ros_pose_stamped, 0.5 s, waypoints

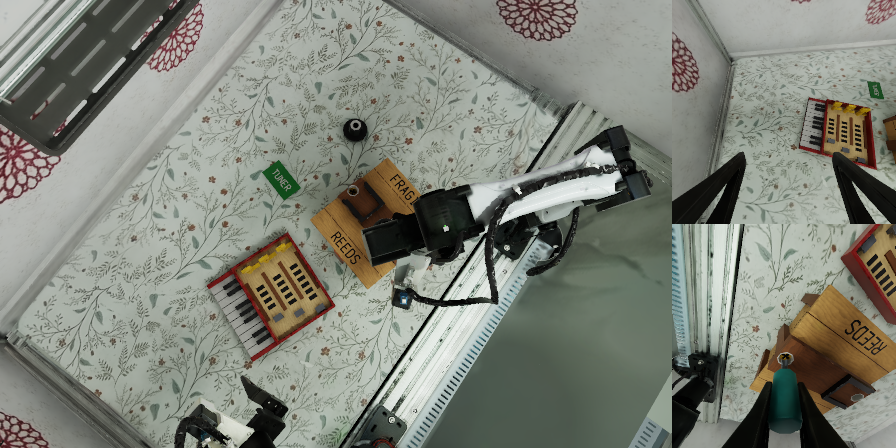R 177 -67 166, 0 0 -100, 94 33 0, 24. L 270 330 227, 76 -7 -64, -10 -100 -1, 89. Camera 219 106 985, 11 -15 -98, -81 -59 0
right_pose: {position: {x: 0.1771, y: -0.0671, z: 0.1663}, orientation: {x: 0.579, y: 0.816, z: 0.000, w: 0.001}}
right_gripper: {position: 0.0237}
left_pose: {position: {x: 0.2699, y: 0.3301, z: 0.2272}, orientation: {x: 0.905, y: -0.045, z: 0.422, w: 0.018}}
left_gripper: {position: 0.0889}

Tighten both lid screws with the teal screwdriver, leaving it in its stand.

right_pose: {position: {x: 0.1776, y: -0.0661, z: 0.1605}, orientation: {x: 0.575, y: 0.818, z: 0.000, w: 0.000}}
right_gripper: {position: 0.0126}
left_pose: {position: {x: 0.2699, y: 0.3299, z: 0.2270}, orientation: {x: 0.905, y: -0.046, z: 0.422, w: 0.018}}
left_gripper: {position: 0.0894}
